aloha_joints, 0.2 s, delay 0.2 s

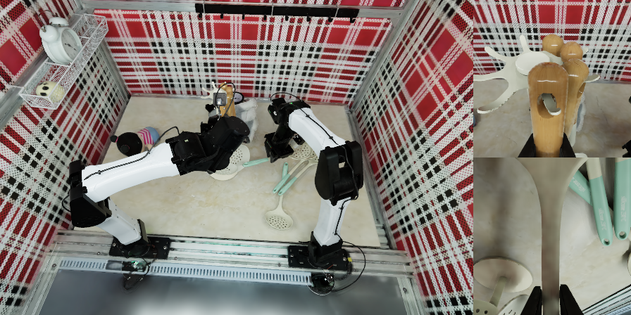R joints 22 108 93 -74 -11 82, 322 -142 124, -6 18 -98, -87 -49 -4, 14. L joints -64 86 86 -35 -62 -31, 297 33 356, 96 3 -27, 3 -100 -1, 20. Camera -196 -35 885, 56 3 -83, 6 -100 1
[-1.126, 1.501, 1.509, -0.619, -1.076, -0.540, 0.21, 0.387, 1.888, 1.627, -1.300, -0.193, 1.424, 0.15]

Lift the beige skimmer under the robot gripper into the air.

[-1.147, 1.550, 1.556, -0.742, -1.196, -0.671, 0.33, 0.401, 1.737, 1.570, -1.325, -0.447, 1.422, 0.00]
